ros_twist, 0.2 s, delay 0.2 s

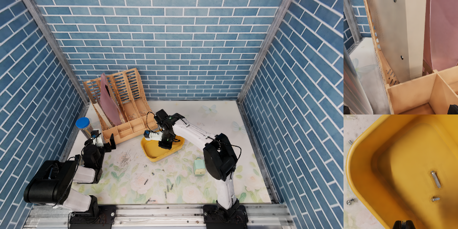R 309 -10 108, 4 26 -96, 99 -15 -1, 7. L 361 323 118, 97 12 -20, 12 -99 -3, 93. Camera -122 -51 901, 63 -1 -77, -1 -100 1

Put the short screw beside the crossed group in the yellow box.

right_twist: {linear: {x: 0.063, y: 0.046, z: -0.123}, angular: {x: 0.01, y: -0.01, z: -0.48}}
right_gripper: {position: 0.002}
left_twist: {linear: {x: 0.000, y: 0.000, z: 0.000}, angular: {x: 0.00, y: 0.00, z: 0.00}}
left_gripper: {position: 0.093}
